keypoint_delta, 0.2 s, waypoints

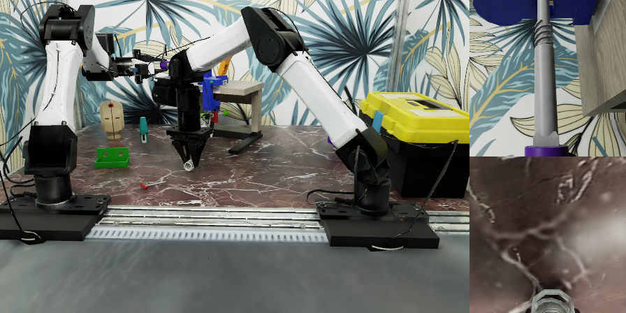R -113 329 918, 1 100 0, 92 0 -38, 23. L -226 114 1217, 95 0 32, 1 100 -1, 26. Camera 354, 0 32 95, 100 0 0

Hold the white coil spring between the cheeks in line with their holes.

R489449504511491548469497564 L501500499499473500500525500
